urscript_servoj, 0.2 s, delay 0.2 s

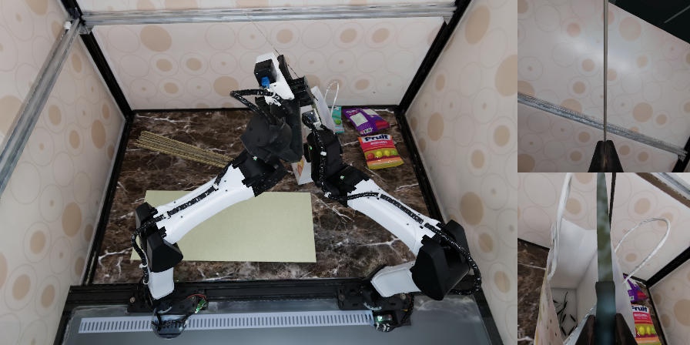R joints 36 80 62 -3 42 -13, 401 -155 295, 96 -13 -27, 0 -90 44, 17. L joints -61 106 114 28 -58 8, 343 -24 576, 94 4 33, -10 -92 38, 0. Camera -172 27 985, 53 -1 -85, -1 -100 0
servoj([0.6199, 1.3918, 1.0825, -0.0476, 0.7248, -0.2328]) # right
rq_move(208) # right
servoj([-1.0618, 1.8495, 1.9912, 0.4868, -1.0045, 0.1379]) # left
rq_move(254) # left

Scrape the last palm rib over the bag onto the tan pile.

servoj([0.6775, 1.3851, 1.1597, -0.1908, 0.7967, -0.2047]) # right
rq_move(255) # right
servoj([-1.0964, 1.8971, 2.1835, 0.4339, -1.0558, 0.2027]) # left
rq_move(255) # left
